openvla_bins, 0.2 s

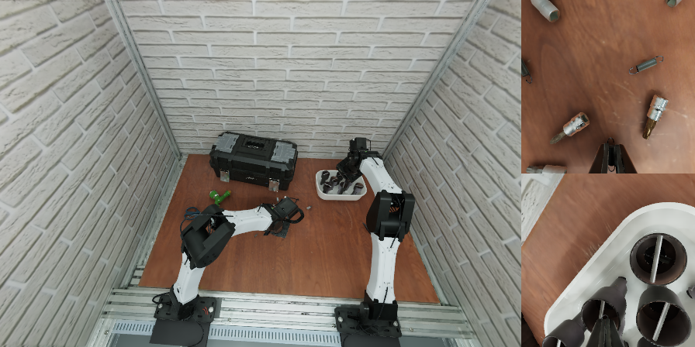R 392 3 995, 3 24 97, 60 78 -21, 4. L 70 240 907, 13 37 92, 93 28 -24, 4. Camera 870, -1 -64 -77

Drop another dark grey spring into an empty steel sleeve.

128 128 128 128 127 129 0 129 127 128 128 127 127 0
